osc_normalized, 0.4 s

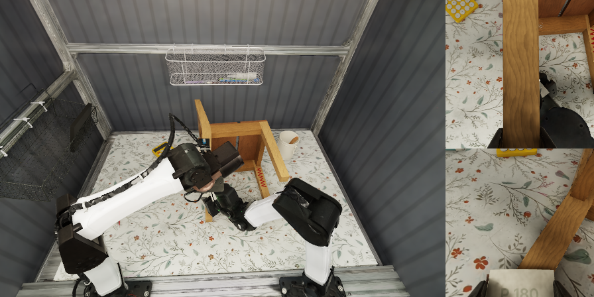R 326 27 47, 67 51 -53, 61 -79 1, 54. L 253 28 262, 55 1 -84, 2 -100 0, 28. Camera -121 -5 805, 68 -3 -73, -2 -100 2

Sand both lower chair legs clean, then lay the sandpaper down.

[-0.003, 0.002, 0.004, 0.000, 0.000, 0.000, -0.07, 0.000, 0.000, 0.000, 0.000, 0.000, 0.000, 0.59]
